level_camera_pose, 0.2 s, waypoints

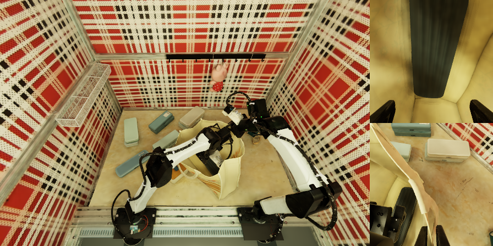R 215 594 463, -46 73 51, 67 -10 74, 9. L 128 764 399, 6 97 22, -78 18 -60, 81. Camera 886, 0 77 63, 100 1 0
R554648366454573551567490574009 L532691350506597522422518440081

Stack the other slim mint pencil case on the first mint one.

R554648366454573551567490574000 L535696351505597525420518444082
